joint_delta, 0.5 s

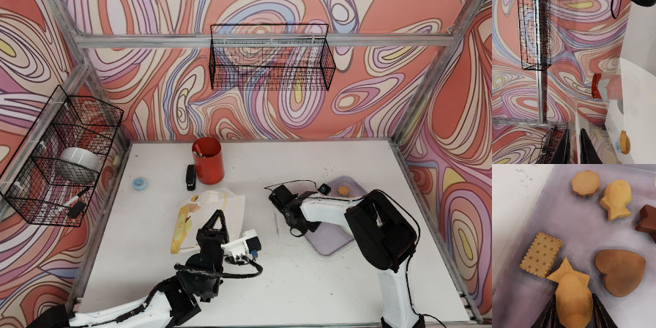R joints 36 122 74 -36 45 80, 386 -166 20, 48 -51 -71, -72 -69 1, 34. L joints -56 56 14 45 -49 88, 261 140 238, 99 -12 2, 1 -7 -100, 11. Camera -109 71 890, 64 0 -77, -1 -100 -1

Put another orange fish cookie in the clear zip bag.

R502459534425500497466 L495522486562495520489
